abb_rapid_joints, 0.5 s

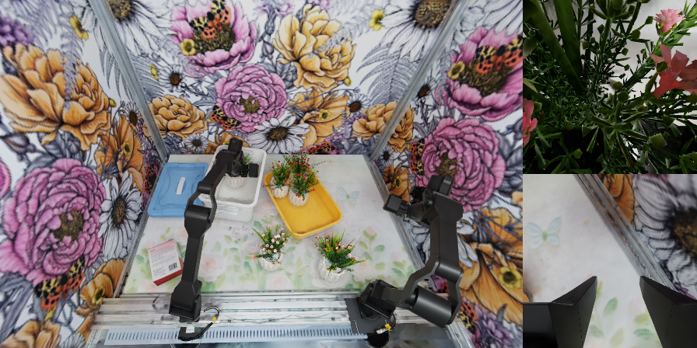R joints -31 72 66 -55 0 0, 260 -465 190, 42 -27 -87, -52 -85 1, 43. L joints -14 136 120 -46 5 -7, 556 150 75, 45 -20 -87, -17 -98 14, 10. Camera -141 89 882, 65 -3 -76, -2 -100 2
T_ROB_R: MoveAbsJ [-31.4,71.6,66.4,-54.9,0.3,-0.4], vmax, fine, tool0;
T_ROB_R: g_MoveTo 43.2;
T_ROB_L: MoveAbsJ [-14.1,135.9,120.3,-45.7,5.0,-7.3], vmax, fine, tool0;
T_ROB_L: g_MoveTo 9.5;

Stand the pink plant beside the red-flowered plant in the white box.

T_ROB_R: g_MoveTo 42.8;
T_ROB_L: MoveAbsJ [-14.1,135.9,120.6,-45.9,5.0,-7.3], vmax, fine, tool0;
T_ROB_L: g_MoveTo 26.4;
